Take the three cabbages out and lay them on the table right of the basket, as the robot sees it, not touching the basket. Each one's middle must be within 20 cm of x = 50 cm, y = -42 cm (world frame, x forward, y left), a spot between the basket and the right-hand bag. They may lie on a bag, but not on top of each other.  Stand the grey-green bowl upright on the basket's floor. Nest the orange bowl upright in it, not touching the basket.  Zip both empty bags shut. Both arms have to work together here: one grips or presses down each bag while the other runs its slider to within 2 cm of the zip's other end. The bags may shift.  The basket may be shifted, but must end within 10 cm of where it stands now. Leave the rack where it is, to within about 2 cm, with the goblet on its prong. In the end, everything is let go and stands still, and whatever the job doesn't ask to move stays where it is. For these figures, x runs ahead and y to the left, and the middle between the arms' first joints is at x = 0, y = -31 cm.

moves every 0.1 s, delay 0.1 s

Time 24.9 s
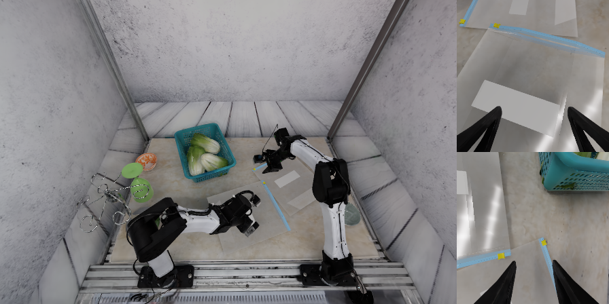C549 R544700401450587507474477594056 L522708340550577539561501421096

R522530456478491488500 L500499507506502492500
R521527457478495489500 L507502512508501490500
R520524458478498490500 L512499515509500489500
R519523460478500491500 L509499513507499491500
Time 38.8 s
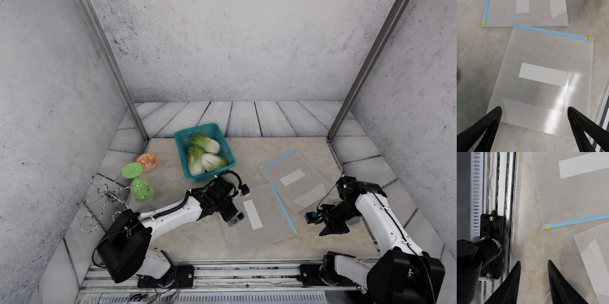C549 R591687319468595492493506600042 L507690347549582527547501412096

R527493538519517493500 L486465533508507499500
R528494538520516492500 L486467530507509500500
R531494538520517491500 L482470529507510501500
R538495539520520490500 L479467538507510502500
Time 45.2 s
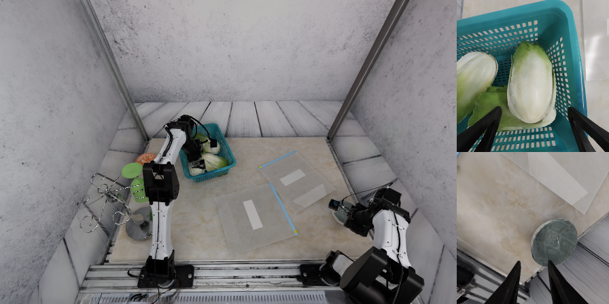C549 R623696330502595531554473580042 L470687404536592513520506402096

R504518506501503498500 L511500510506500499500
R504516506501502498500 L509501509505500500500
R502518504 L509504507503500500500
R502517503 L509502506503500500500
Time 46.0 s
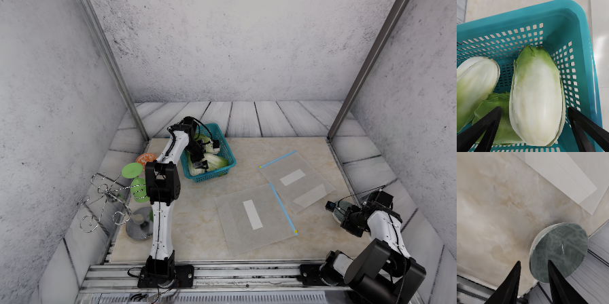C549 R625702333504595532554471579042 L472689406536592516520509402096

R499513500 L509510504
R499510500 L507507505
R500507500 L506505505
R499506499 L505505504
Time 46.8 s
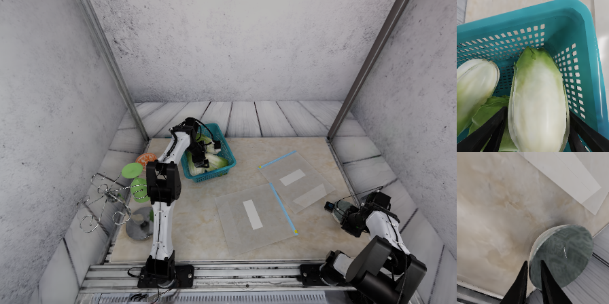C549 R625704333504595532554471579004 L474691407537592517520510403057

R499503498 L502503502501500501460
R499503498 L501503501501500501460
R499503498 L501503501501500501460
R499503498 L501503501501500501460
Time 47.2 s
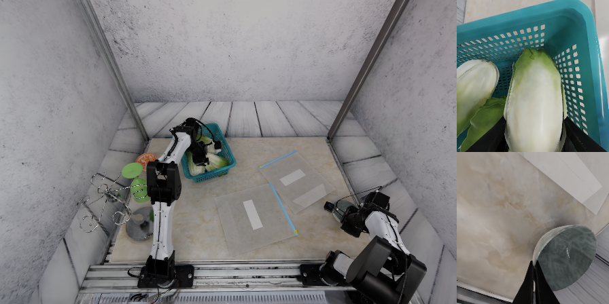C549 R625704333505594532555470578005 L474691407537591517520510403055

R499503498 L501502501
R499503497 L501502501
R499503497 L501502501
R499503497 L501502501
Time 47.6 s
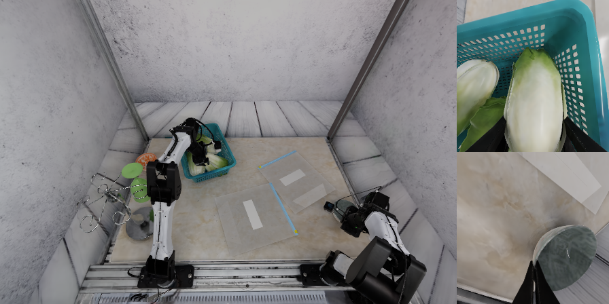C549 R625704334506594533555469578005 L474690407537591518521511403055

R499503497 L501502501
R499503497 L501502501
R498503497 L501502501
R498503497 L501503501
R498503497 L500487502504501500490
R498503497 L500472503507501499490
R498503497 L499449504513501498490
R498503497 L497426506518501497490
R499503497 L498427506517501497490
R498503497 L497412506521501496490
R498503497 L495407504521501495490
R498503497 L495426500516501496490
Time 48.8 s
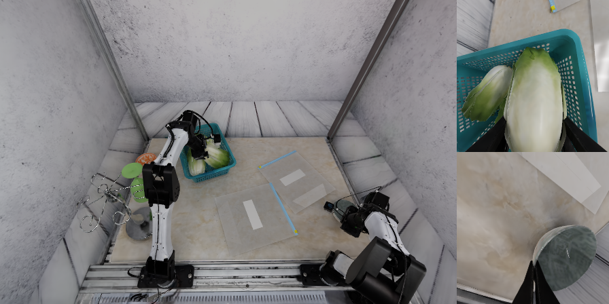C549 R625704334506594533555469578005 L474672410538587531521524405055

R499503497 L495428499516501496490
R499503497 L494431497515501496490
R498503497 L494443496512501496490
R498503497 L494452496511501497490
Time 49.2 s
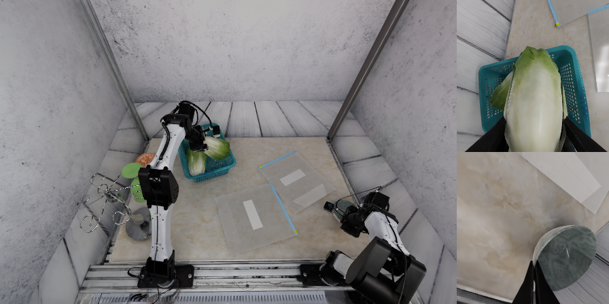C549 R625704334506594533555469578005 L474661411540583539522532408055

R499503497 L495466495507501497490
R499503497 L496471495506501498490
R498503497 L496470496507501498490
R498503497 L496471497507501498490
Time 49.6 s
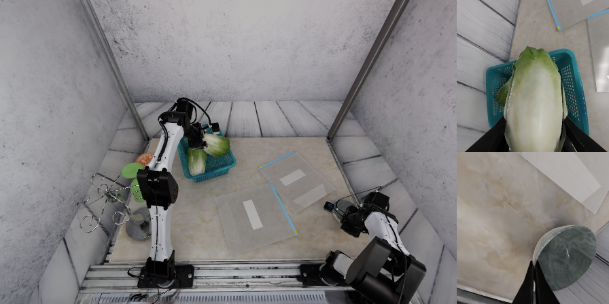C549 R625704334506594533555469578005 L474660410540583538522532408055

R498503497 L496473497507501498490
R499503497 L497476498506501498490
R498503497 L499484498504501499490
R498503497 L501494500
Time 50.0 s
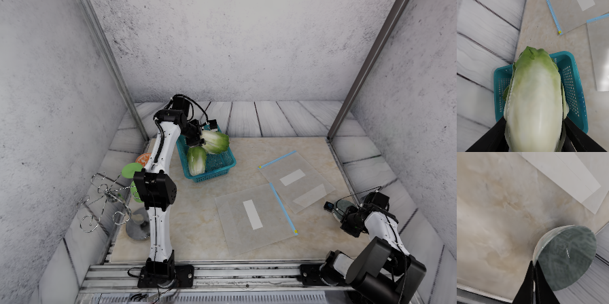C549 R625704334506594533555469578005 L473651410542579544522538410055

R498503497 L501504500
R498503497 L501507501
R499503497 L501507501
R498503497 L501507502
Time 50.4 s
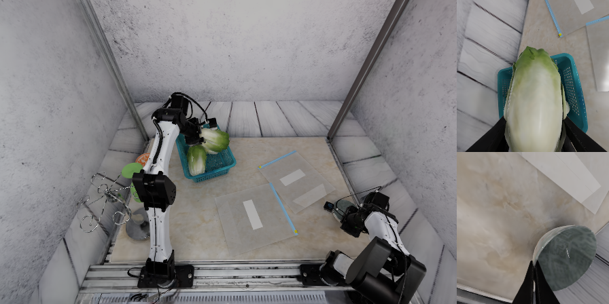C549 R625704334506594533555469578005 L473651409542579544521538410055

R498503497 L500507502
R498503497 L500507502
R498503497 L500507502
R498503497 L500507502
R498503497 L499507502
R499503497 L499507502
R498503497 L500506502
R498503497 L500506502
R499503497 L500504502
R498503497
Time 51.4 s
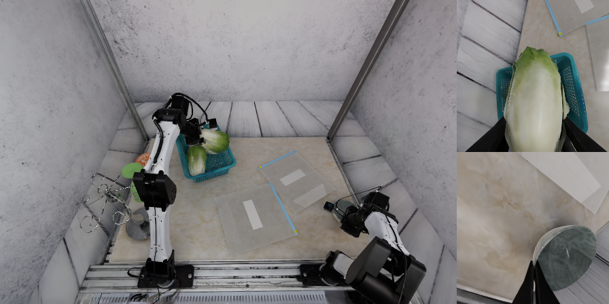C549 R625704334506594533555469578005 L473653410542580542521537409055

R498503497
R498503497
R498503497
R499503497 L510495503503499498490
R498503497 L522491506504497495490
R498503497 L535488509506496492490
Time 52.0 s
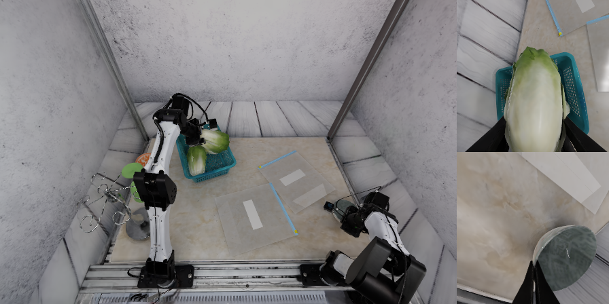C549 R625704334506594533555469578005 L475655411543580543523536410055

R498503497 L545479510508495490490
R498503497 L547474511510494489490
R499503497 L534470510510494491490
R499503497 L532471511509493491490
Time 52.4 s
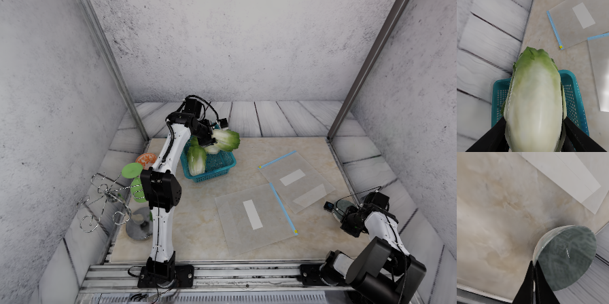C549 R625704334506594533555469578005 L490655413548575546527537411055

R498503497 L533470512509493490490
R498503497 L540472513509493489490
R499503497 L534475511508494490490
R499503497 L535483514507494490490
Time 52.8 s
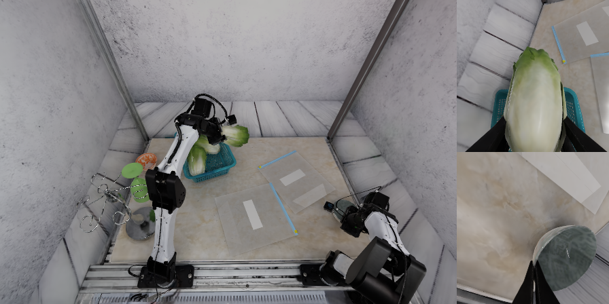C549 R625704334506594533555469578005 L500651415552569551533539414055

R498503497 L536491517506492490490
R498503497 L541497519505492490490
R498503497 L535500516504493492490
R498503497 L534504516503494492490
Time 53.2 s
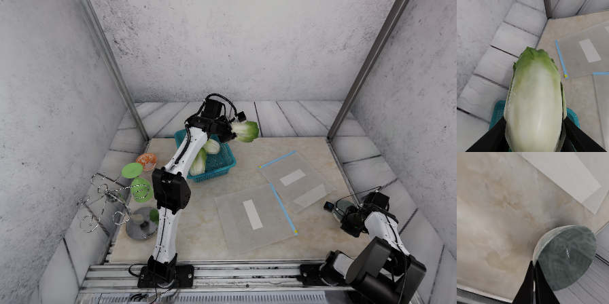C549 R625704334506594533555469578005 L511652418555564554539538416055

R499503497 L533503517504493491490
R498503497 L537503519505492490490
R498503497 L532500515505493491490
R499503497 L532505515504493492490
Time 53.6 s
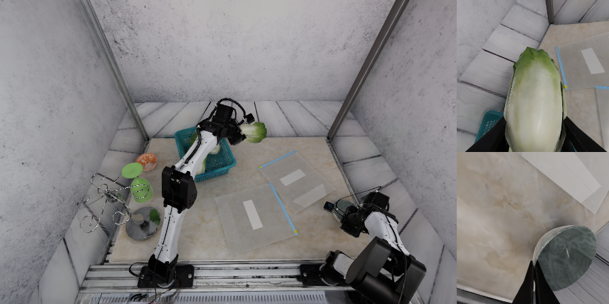C549 R625704334506594533555469578005 L522657421557560557546535418055

R499503497 L531509516504493491490
R498503497 L534514518504492491490
R498503497 L528509515504493492490
R498503497 L529512514504493492490
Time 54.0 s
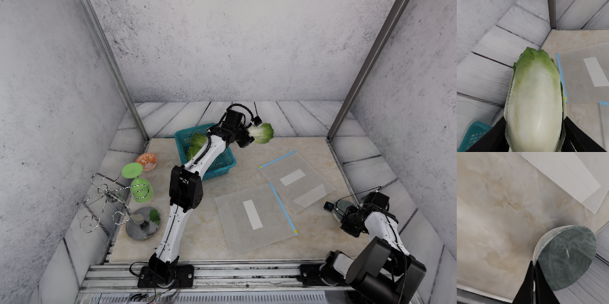C549 R625704334506594533555469578005 L531665424557558559551531420055

R499503497 L529512514504493491490
R499503497 L531515516504492490490
R498503497 L525513514504493492490
R498503497 L525516513504493492490
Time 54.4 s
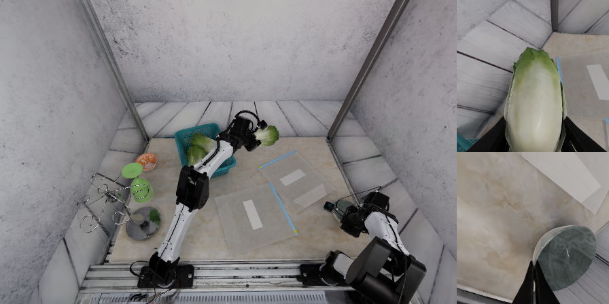C549 R625704334506594533555469578005 L539674426557555560556528422055

R498503497 L524514514505492491490
R498503497 L527515515507492489490
R499503497 L522512513506493491490
R499503497 L519518511506493491490
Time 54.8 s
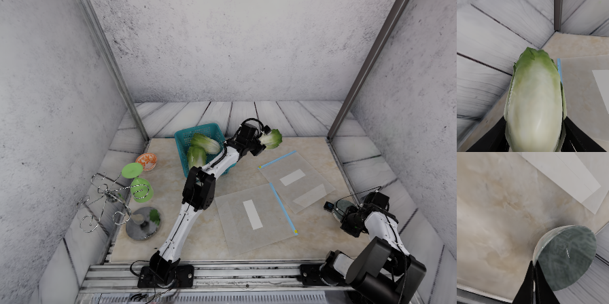C549 R625704334506594533555469578005 L546683428558552563561525424055

R498503497 L516521511506493490490
R498503497 L515522512507492489490
R499503497 L514515511507493490490
R498503497 L511512509507494491490
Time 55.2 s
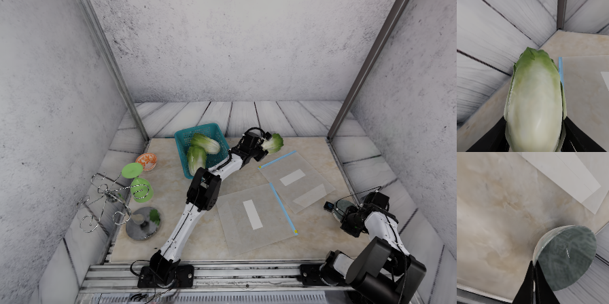C549 R625704334506594533555469578005 L549694430557549566565522427055

R498503497 L509505507507495492490
R498503497 L507500507507496492490
R499503497 L506500507507496493490
R498503497 L505501506506497495490
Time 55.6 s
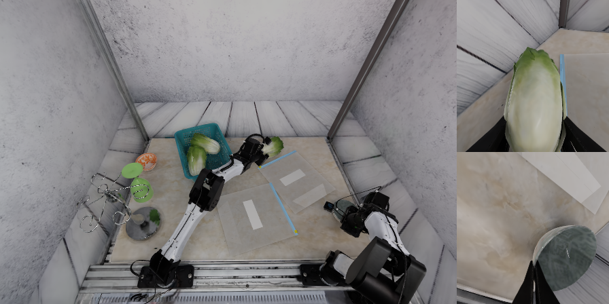C549 R625704334506594533555469578005 L550700430558545568567521429054

R498503497 L505501505505497496490
R499503497 L505500504505497496490
R498503497 L504500504504497497490
R498503497 L504503503504498497490
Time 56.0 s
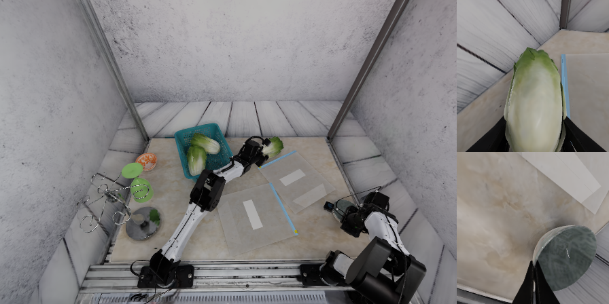C549 R625704334506594533555469578005 L550701431558543569568521430054

R499503497 L504505502503498498490
R499503497 L503505502503498498490
R498503497 L502505501502498498490
R498503497 L502504501502498499490
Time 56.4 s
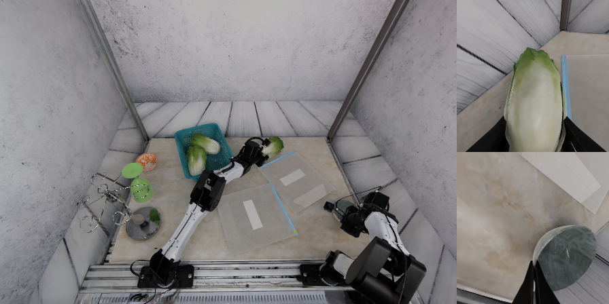C549 R625704334506594533555469578005 L551702431559541570568521430054

R499503497 L502504501
R499503497 L502504501
R498503497 L502504501501497499540
R498503497 L502503500501498499540
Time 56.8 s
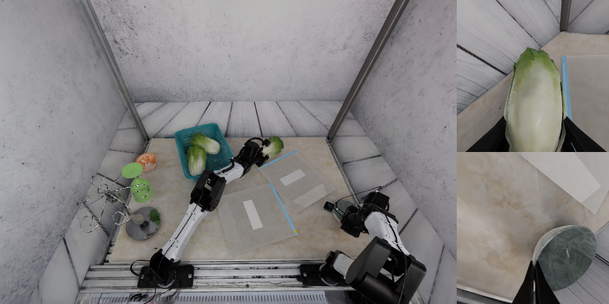C549 R625704334506594533555469578005 L551702431559540571569522431076

R499503497 L501503500500498500535
R498503497 L500502500500499500505
R498503497 L499502500
R498503497 L499502500
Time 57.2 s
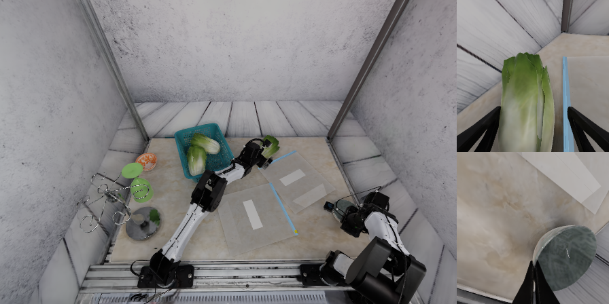C549 R625704334506594533555469578005 L552702432558539572570522432095

R498503497 L499502500
R498503497 L499502500
R498503497 L499502499
R499503497
R499503497
R498503497
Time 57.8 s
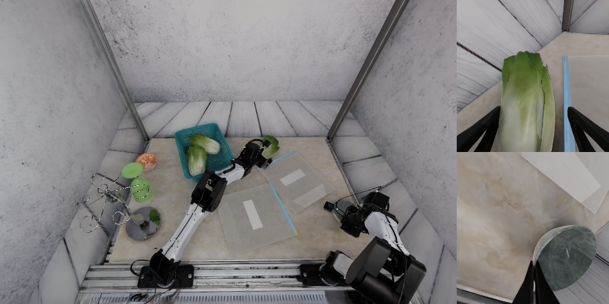C549 R625704334506594533555469578005 L551703431557539572570522432095

R498503497
R498503497
R498503497
R499503497
R499503497
R498503497
R498503497
R498489495 L500491499498498500500
R497475493 L500483497497495501500
R484461492499493501497 L495465492493488501500
R473450494501487500497 L492445486490483501500
R464456500504483499497 L486433481490482500500
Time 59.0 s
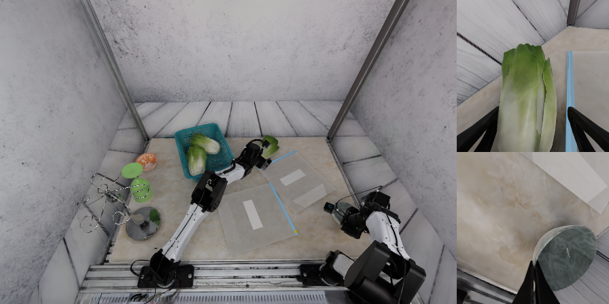C549 R619697331502595530550473582005 L549702429549549573576518437095

R457470501503481500497 L479426481493482499500
R454483499501482501497 L469433484494481499500
R469487500501489501497 L471456490495485500500
R471488502503491500497 L466473489494485502500
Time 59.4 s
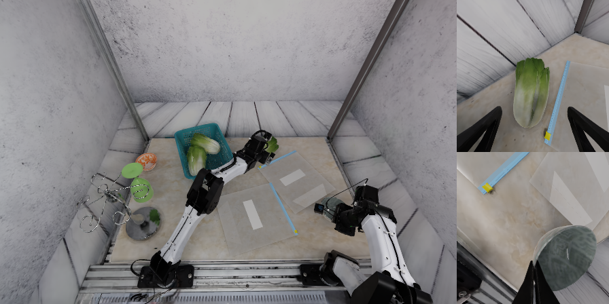C549 R606693330495596529533474591005 L545685424540551576584514447095

R469489505503490500497 L462482485492485502500
R460490507504486500497 L455479482491483503500
R471491506504491500497 L465469488496486500500
R473491504504493500497 L464461490498486499500
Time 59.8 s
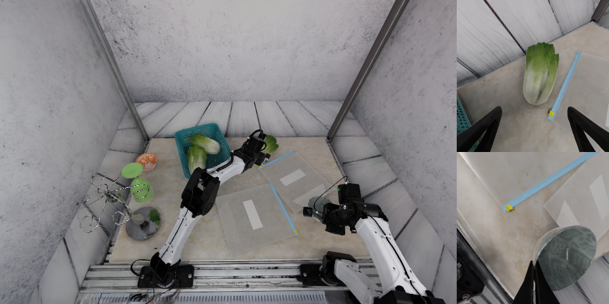C549 R594693330491596527517475595005 L536687419528561574589512456095

R470491504504492500497 L460464489498485499500
R461491503504488501497 L452471486495483501500
R470491504505492502497 L459474490496485501500
R471491507505494502497 L458475489496485501500
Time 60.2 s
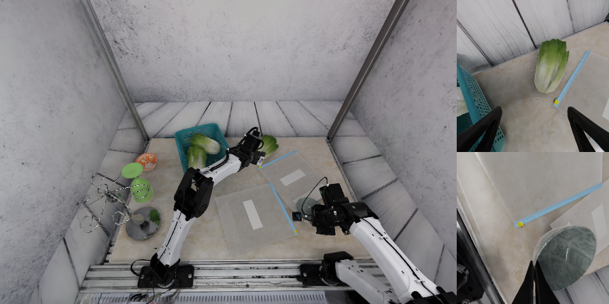C549 R583693328488596525503475597005 L526682415518565574594510467095

R467492509505492502497 L455477487495484501500
R457491510506488502497 L449479483494483502500
R467489512507492503497 L458477488496486501500
R466486516508493504497 L457478487497485501500
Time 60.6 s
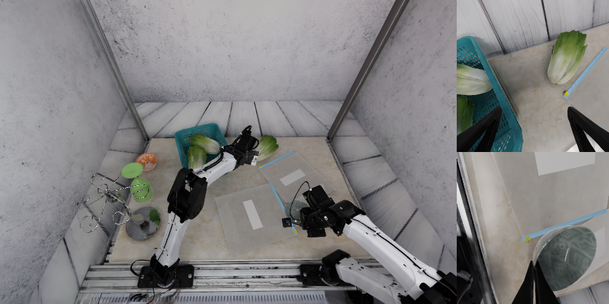C549 R573695325486597520490478597005 L516681411509570571597510477095

R461484518508492504497 L455480485496484501500
R450484517508487505497 L449483482494483502500
R459482518509491506497 L458481487496486502500
R458481519509491507497 L456481486496486502500
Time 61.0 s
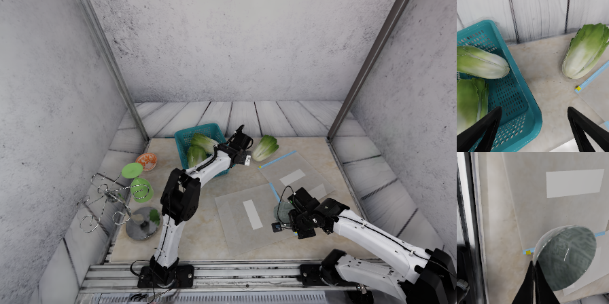C549 R563696325485597518477479595005 L505680407499575566599510491095

R455481518508490507497 L455484483495485502500
R446482517508486507497 L449486480493483503500
R455481517508489508497 L457484485496486503500
R454481516507489508497 L456485484496486503500
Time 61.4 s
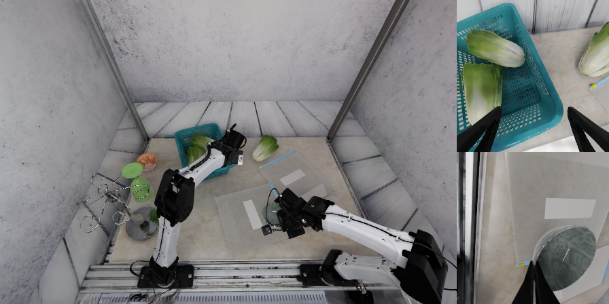C549 R553697326483597517466478592005 L495680404491579561599510501095

R451481515507487508497 L455488482495485503500
R443482514506484508497 L450489480494484503500
R452482513506487508497 L458487483495486503500
R459482513506489509497 L460490484496487503500
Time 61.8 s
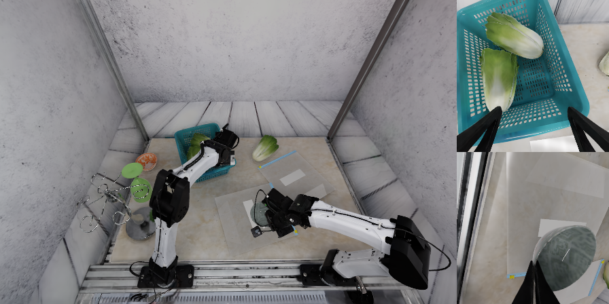C549 R542697327481597515456478587005 L484681400483583553598512513095

R464481511506490508497 L465492485496488503500
R466482510505490508497 L466493486496489503500
R467483510505491508497 L468492488497489504500
R470482510504492508497 L471491489498491504500
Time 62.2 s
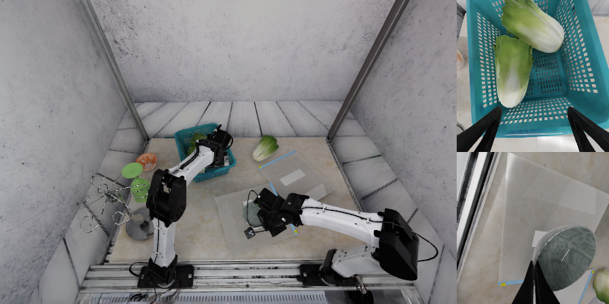C549 R536697327479597514450477583005 L476683398477585547596514523095

R473482510504493508497 L476490489498492503500
R476482509504494508497 L479491490498493503500
R480482509504496508497 L480490491499494503500
R482483508504496507497 L482492492499494503500
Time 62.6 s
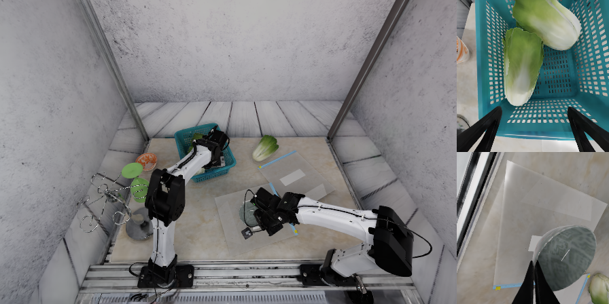C549 R534697327478597514448477582005 L473684397475586544595514526095

R482483508504496507497 L482493493499494503500
R482483509504497507497 L482494493499494504500
R482483509504497507497 L483493493499495504500
R485485508504497507497 L485493493499496504500
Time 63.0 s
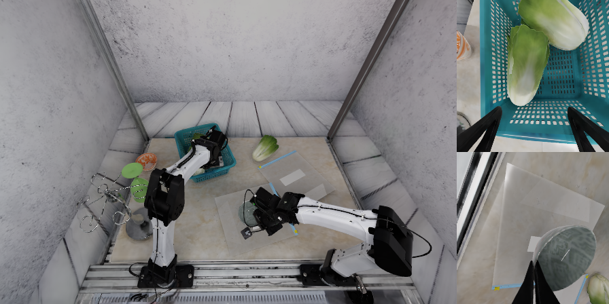C549 R531694329475596515448473581005 L471685396474587542594514530095

R490490505503498505497 L487493494499497504500
R496496501 L488492494499498504500
R498497500 L488492494499498504500
R499497500 L490492495499498503500
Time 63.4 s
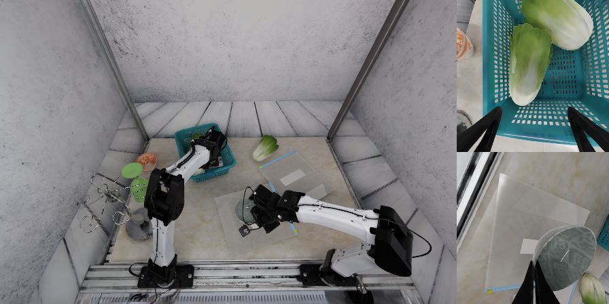C549 R529693329472595516447471580005 L470685395471587541594517531095

R499498501 L493492497
R500498501 L497491498
R500498501 L499491501
R500498501 L501492502
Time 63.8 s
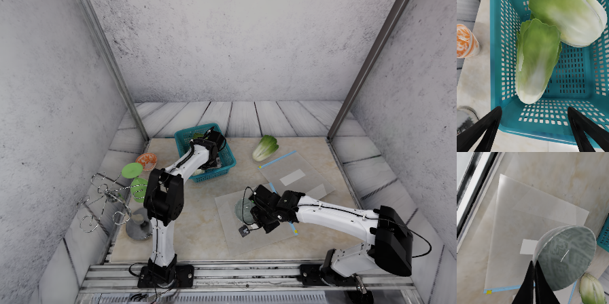C549 R529693329472595516447471580004 L468684394469587539593519531095

L502495503
L502497503
L502498502
hold
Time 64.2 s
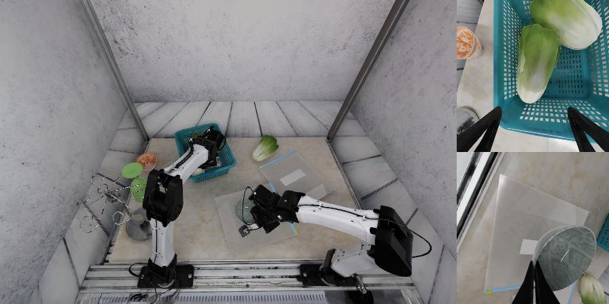C549 R529693329472595516447471580005 L468683395469586540593518532095

hold
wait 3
R500508500 L499505503
R500517500 L498509505
R501526500 L497517508501499500500
